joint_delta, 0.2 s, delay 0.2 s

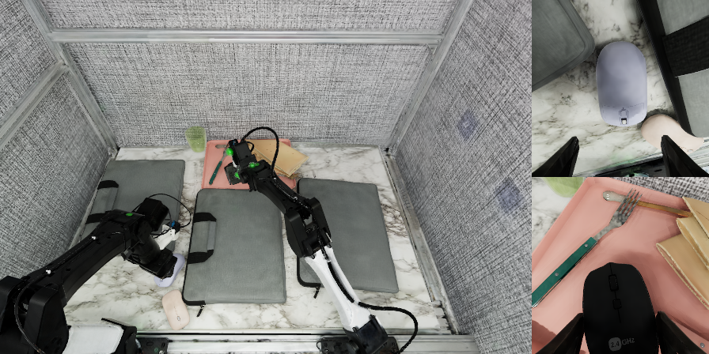R joints 32 157 143 -32 5 5, 587 47 51, 64 29 -71, 41 -91 0, 63. L joints -15 78 51 -63 0 11, 202 251 77, -1 1 -100, -42 -91 0, 75. Camera -116 -54 887, 63 0 -78, 0 -100 0

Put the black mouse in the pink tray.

R500493491510496494486 L500500500500500500501
